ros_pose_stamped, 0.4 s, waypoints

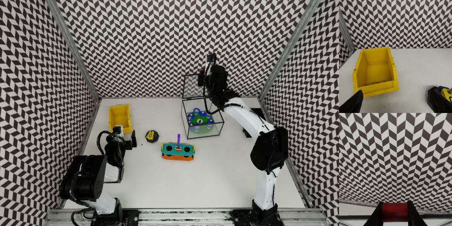R 589 -106 354, 98 13 -15, 13 -99 1, 30. L 373 304 129, 99 -1 -16, -1 -100 1, 94. Camera -117 62 886, 63 1 -77, 0 -100 -1
right_pose: {position: {x: 0.5888, y: -0.1058, z: 0.3536}, orientation: {x: -0.758, y: -0.052, z: -0.649, w: 0.038}}
right_gripper: {position: 0.0300}
left_pose: {position: {x: 0.3730, y: 0.3035, z: 0.1291}, orientation: {x: 0.761, y: -0.003, z: 0.649, w: 0.006}}
left_gripper: {position: 0.0942}

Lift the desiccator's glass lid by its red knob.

right_pose: {position: {x: 0.6082, y: -0.0987, z: 0.3550}, orientation: {x: -0.749, y: -0.053, z: -0.659, w: 0.043}}
right_gripper: {position: 0.0240}
left_pose: {position: {x: 0.3730, y: 0.3035, z: 0.1292}, orientation: {x: 0.761, y: -0.003, z: 0.649, w: 0.006}}
